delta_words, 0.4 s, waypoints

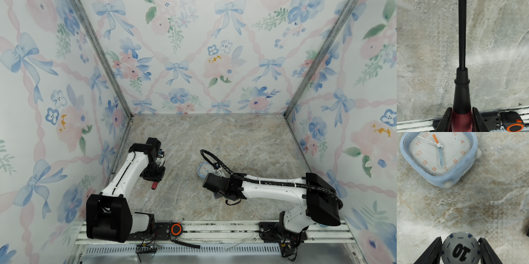R 105 794 303, -5 89 45, 96 -9 28, 39. L -208 761 323, 0 100 -3, 98 0 -20, 21. Camera 875, 0 77 63, 100 0 0

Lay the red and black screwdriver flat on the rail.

R right 124 up 37 away 18 tipaway 3 cw 21 tipleft 5 close 5 L right 92 up 9 near 36 tipaway 1 cw 30 close 4
